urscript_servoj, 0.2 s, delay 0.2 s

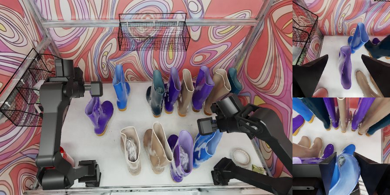R joints 38 49 75 -85 12 24, 148 -232 273, 52 15 -84, 20 -98 -5, 39. L joints 2 68 93 -70 1 0, 287 313 349, 71 1 -71, 2 -100 0, 86. Camera -208 43 874, 64 0 -77, -1 -100 -1
servoj([0.6657, 0.8569, 1.3062, -1.4850, 0.2026, 0.4198]) # right
rq_move(141) # right
servoj([0.0324, 1.1798, 1.6164, -1.2195, 0.0091, 0.0072]) # left
rq_move(0) # left

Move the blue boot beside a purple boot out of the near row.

servoj([0.5066, 1.0784, 1.5007, -1.4866, 0.2437, 0.4559]) # right
rq_move(255) # right
